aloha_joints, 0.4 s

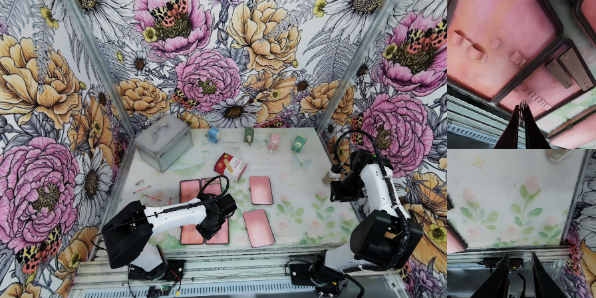R joints -20 88 78 -81 0 -21, 243 -394 154, 0 0 -100, 1 -100 0, 33. L joints -55 85 50 -52 -1 -102, 140 105 40, 3 -3 -100, 72 -69 4, 9. Camera -130 66 885, 64 0 -76, 3 -100 2
[-0.969, 1.492, 0.872, -0.899, -0.014, -1.772, 0.09, -0.347, 1.528, 1.370, -1.408, -0.001, -0.370, 0.35]

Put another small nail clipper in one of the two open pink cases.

[-0.995, 1.548, 0.850, -0.867, -0.005, -1.813, 0.03, -0.347, 1.528, 1.370, -1.408, -0.001, -0.370, 0.34]
